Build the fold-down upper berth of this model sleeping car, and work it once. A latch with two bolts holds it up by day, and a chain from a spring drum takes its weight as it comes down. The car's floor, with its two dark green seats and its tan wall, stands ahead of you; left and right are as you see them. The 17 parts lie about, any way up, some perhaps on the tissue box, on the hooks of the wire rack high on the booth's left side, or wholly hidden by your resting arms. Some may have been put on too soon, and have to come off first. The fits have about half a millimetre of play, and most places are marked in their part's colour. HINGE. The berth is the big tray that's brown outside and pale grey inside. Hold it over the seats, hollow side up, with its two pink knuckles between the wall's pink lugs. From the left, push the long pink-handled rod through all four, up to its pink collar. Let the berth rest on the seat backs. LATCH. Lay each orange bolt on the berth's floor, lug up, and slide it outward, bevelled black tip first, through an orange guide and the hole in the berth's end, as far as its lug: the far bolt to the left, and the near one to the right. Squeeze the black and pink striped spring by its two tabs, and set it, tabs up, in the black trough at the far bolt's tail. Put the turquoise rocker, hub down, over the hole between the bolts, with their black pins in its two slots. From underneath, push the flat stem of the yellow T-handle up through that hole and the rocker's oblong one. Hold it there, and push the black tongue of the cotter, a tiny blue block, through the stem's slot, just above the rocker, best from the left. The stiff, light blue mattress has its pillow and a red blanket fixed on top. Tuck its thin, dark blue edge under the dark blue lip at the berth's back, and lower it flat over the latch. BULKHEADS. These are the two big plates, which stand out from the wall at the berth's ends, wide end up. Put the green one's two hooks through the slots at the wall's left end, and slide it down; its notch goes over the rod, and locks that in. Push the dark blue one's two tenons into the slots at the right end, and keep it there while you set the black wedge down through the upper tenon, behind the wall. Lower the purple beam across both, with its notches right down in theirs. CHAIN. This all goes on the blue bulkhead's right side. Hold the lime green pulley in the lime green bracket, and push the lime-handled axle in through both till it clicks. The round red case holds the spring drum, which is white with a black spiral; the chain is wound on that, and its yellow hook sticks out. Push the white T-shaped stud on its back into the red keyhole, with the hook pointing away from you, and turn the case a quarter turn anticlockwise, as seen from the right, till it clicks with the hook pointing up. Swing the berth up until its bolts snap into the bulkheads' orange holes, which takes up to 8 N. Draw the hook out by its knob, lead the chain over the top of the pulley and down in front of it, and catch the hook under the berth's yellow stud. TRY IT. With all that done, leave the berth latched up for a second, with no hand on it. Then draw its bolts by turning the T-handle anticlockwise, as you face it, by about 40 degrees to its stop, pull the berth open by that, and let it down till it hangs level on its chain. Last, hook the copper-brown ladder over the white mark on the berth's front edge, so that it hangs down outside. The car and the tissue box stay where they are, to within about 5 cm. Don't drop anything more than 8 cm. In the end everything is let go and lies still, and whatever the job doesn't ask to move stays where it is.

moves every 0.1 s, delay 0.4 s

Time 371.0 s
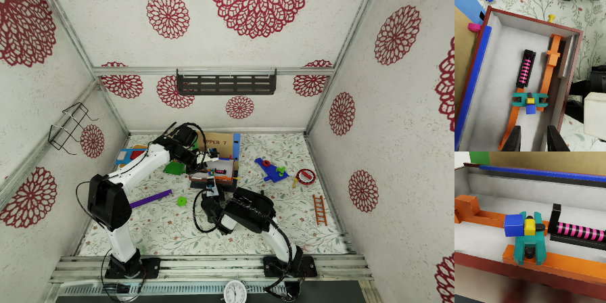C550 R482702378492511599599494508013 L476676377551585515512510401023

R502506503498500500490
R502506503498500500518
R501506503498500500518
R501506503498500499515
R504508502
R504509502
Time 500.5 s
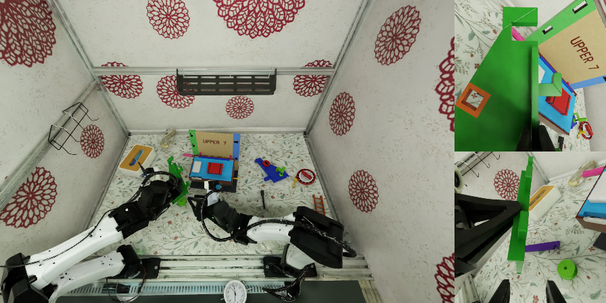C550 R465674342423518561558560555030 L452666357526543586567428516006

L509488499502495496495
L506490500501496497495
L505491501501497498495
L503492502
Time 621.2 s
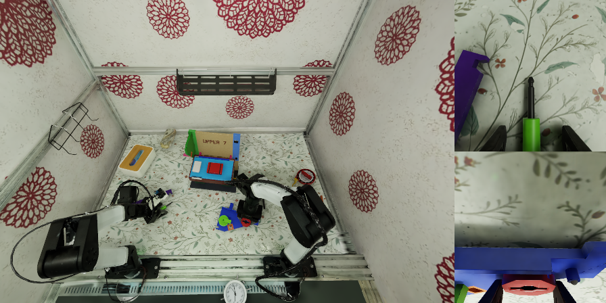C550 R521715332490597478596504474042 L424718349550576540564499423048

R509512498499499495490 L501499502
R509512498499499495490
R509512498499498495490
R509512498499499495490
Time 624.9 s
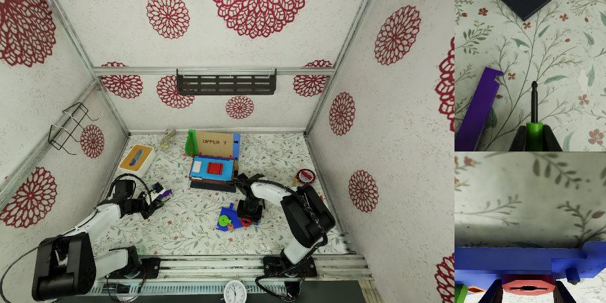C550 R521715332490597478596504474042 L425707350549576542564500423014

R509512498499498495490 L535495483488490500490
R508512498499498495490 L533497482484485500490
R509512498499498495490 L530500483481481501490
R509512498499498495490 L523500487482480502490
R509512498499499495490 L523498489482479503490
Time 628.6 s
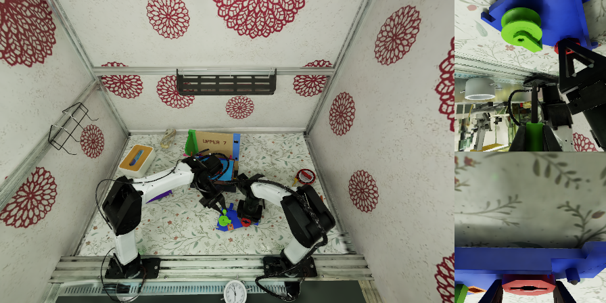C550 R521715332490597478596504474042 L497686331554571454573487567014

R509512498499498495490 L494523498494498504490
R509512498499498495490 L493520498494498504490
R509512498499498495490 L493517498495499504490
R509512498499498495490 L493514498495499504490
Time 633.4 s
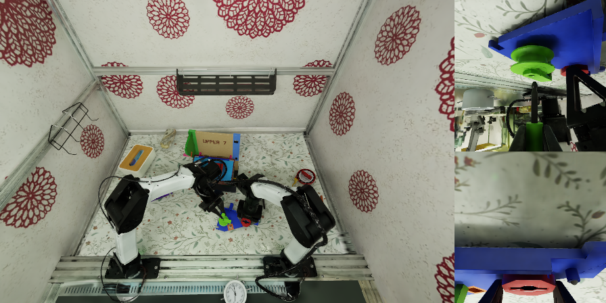C550 R521715332490597478596504474042 L496696331554571455571491570014

R508512498499498495490 L500502499
R509512498499498495490 L500502500
R509512498499499495490 L500502500
R509512498499499495490
R509512498499498495490
R509512498499498495490
R509512498499498495490
R509512498499498495490 L500502500
R508512498499498495490 L500505499
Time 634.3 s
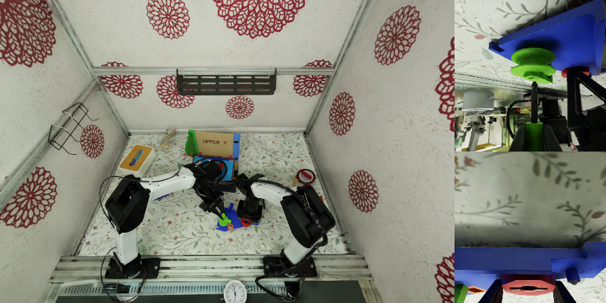C550 R521715332490597478596504474042 L496696331553571454571492570014

R508512498499498495490 L500507500
R509512498499498495490 L500508500
R509512498499499495490 L501508501
R509512498499499495490 L501507501
R509512498499498495490 L501505501
R509512498499498495490 L501503501
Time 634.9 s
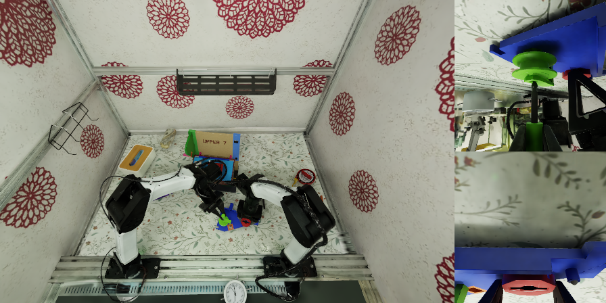C550 R521715332490597478596504474042 L496698331553571454571492570014

R509512498499498495490
R508512498499498495490
R509512498499498495490
R509512498499499495490
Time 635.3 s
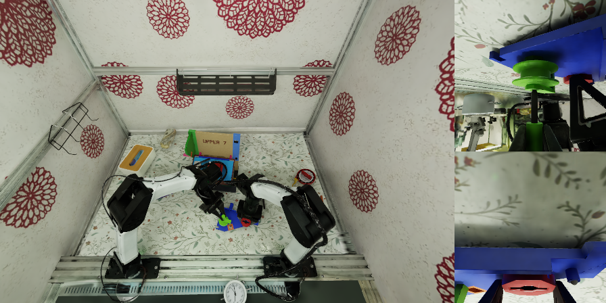C550 R521715332490597478596504474042 L496699331553571454571493570014

R509512498499499495490
R509512498499498495490
R509512498499498495490
R509512498499498495490
R508512498499498495490 L500503501
R508512498499498495490 L500507501
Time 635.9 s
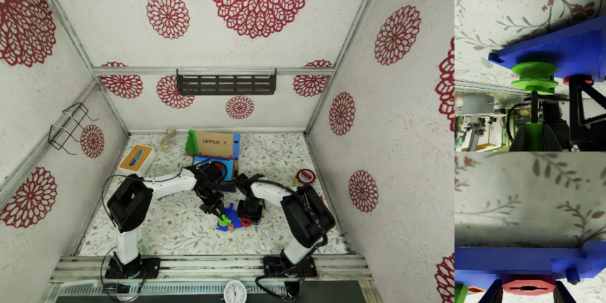C550 R521715332490597478596504474042 L496700331553571454571492570014

R509512498499498495490 L500510501
R509512498499499495490 L499512502
R509512498499499495490 L500512502
R509512498499499495490 L500510502
R509512498499499495490 L500506502
R509512498499498495490 L500507502
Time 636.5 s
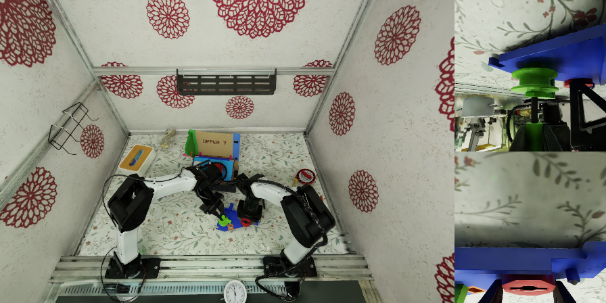C550 R521715332490597478596504474042 L496702331553572454571492570014

R508512498499498495490 L500507501
R508512498499499495490 L500506501
R509512498499499495490 L500508500
R509512498499499495490 L500510501
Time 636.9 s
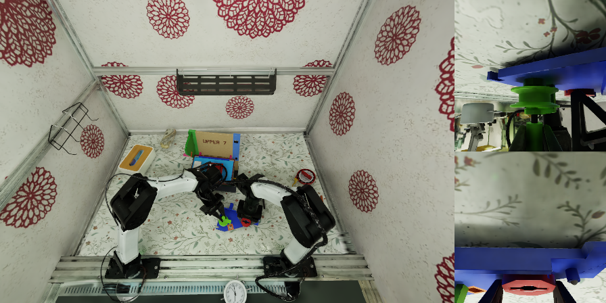C550 R521715332490597478596504474042 L496705331552572454571493570014

R509512498499499495490 L500509500
R509512498499498495490 L500507501
R509512498499499495490 L500507501
R508512498499498495490 L500507501
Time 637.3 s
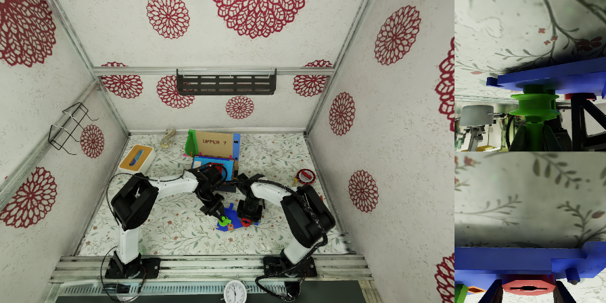C550 R521715332490597478596504474042 L496706332553572455571493570014

R508512498499498495490 L500507501
R508512498499499495490 L500507501
R509512498499499495490 L500507501
R509512498499499495490 L500507501
R509512498499499495490 L500507501
R509512498499499495490 L500503500
R508512498499499495490 L500500500
R509512498499499495490 L500500500500500500521
R509512498499499495490 L500500500500500500521
R509512498499499495490 L500500500500500500517
R508512498499498495490
R508512498499499495490 L498500499
R509512498499499495490 L498500499
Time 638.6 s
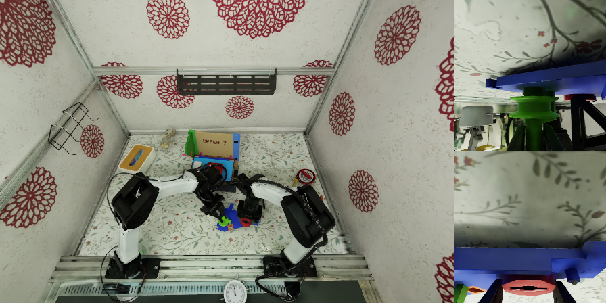C550 R521715332490597478596504474042 L496706332553572455571492570025

R509512498499499495490 L498488497
R509512498499499495490 L498475495
R508512498499499495490 L499463494
R509512498499499495490 L502452495
R509512498499499495490 L503457497502500498500
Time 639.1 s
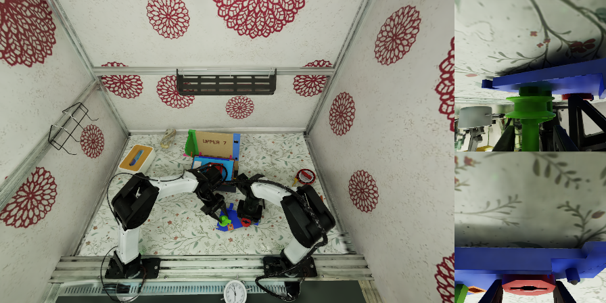C550 R521715332490597478596504474042 L496706332553572455571491570033

R509512498499499495490 L501469498
R508512498499498495490 L499483498
R508512498499498495490 L499488498
R509512498499499495490 L500488499
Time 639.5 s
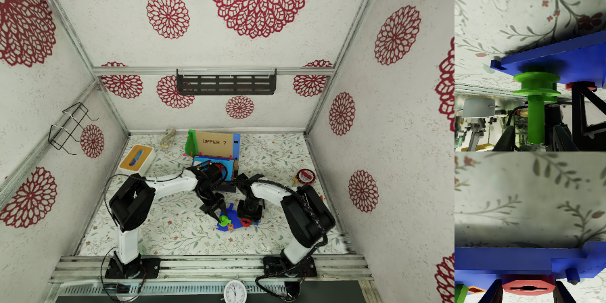C550 R521715332490597478596504474042 L496700331552572454571493570033

R509512498499499495490 L501488500
R509512498499499495490 L502488501
R509512498499499495490 L502489501
R509512498499499495490 L502492501
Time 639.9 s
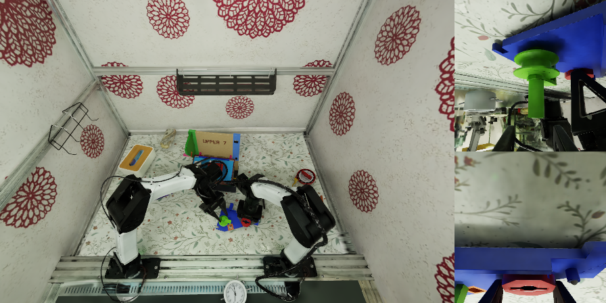C550 R521715332490597478596504474042 L496697330552572454571494570033

R508512498499499495490 L501497500
R508512498499498495490
R509512498499498495490
R509512498499499495490
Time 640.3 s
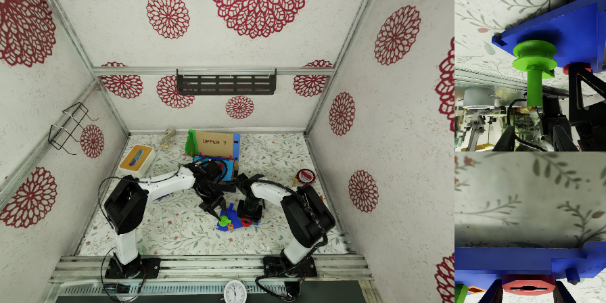C550 R521715332490597478596504474042 L496694330553572455571493570033

R504506500500499497490
R500499501500500500490
R500499501500500500521
R500500501500500500521
R501500501500500499519
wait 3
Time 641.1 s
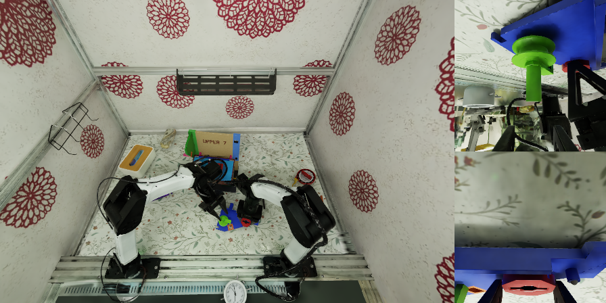C550 R521715332490597478596504474052 L496694330553572455571492570033

R502485504
R504471507
R505458511
R507453511
R509468503
R509484496497498498500
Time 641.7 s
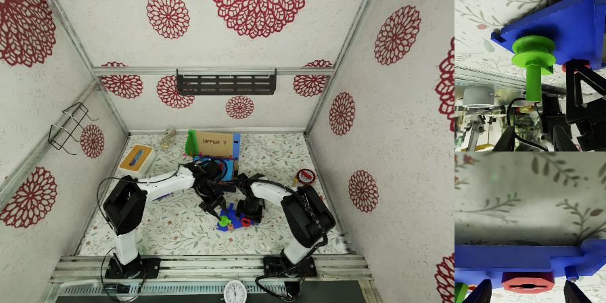C550 R521714332490597478596504474061 L496694330553572455571492570033

R508496493497498497500
R506499496498499498500
R504499499
R504499499
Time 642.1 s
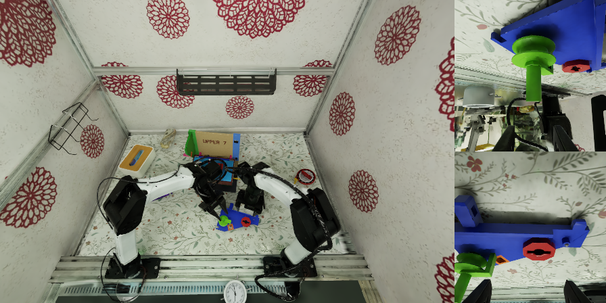C550 R520701337488597481596507473061 L496694330553572455571492570033

R503499500
R502500501
hold
hold
